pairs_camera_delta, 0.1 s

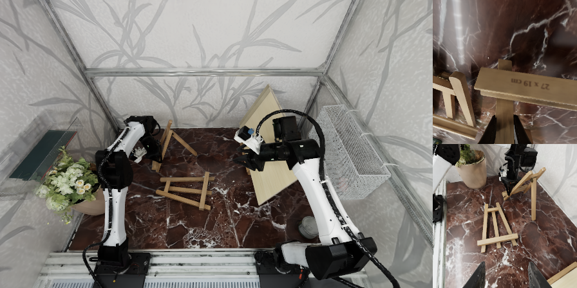R 77 40 668, -79 12 60, 32 -75 57, 45. L -286 81 969, 22 70 67, -22 -64 74, 18. Camera 880, 0 -64 -77

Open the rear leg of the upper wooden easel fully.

R: position x=+5 y=+8 z=+13 rotation rx=-3.0 ry=+2.1 rz=+0.2 grip=+1 | L: position x=+0 y=-2 z=+2 rotation rx=+0.4 ry=-0.9 rz=+0.5 grip=-15
